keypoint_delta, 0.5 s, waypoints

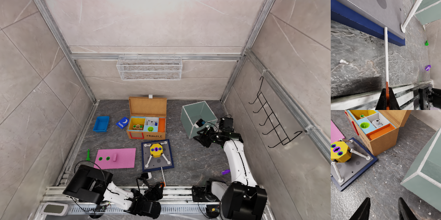R 193 704 401, -60 65 47, 61 0 79, 39. L -11 875 175, 54 54 64, 64 -76 10, 2. Camera 905, 1 76 65, 100 -1 0

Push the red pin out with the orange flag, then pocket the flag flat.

R500500500497500497503500504 L499498528483487521489481522
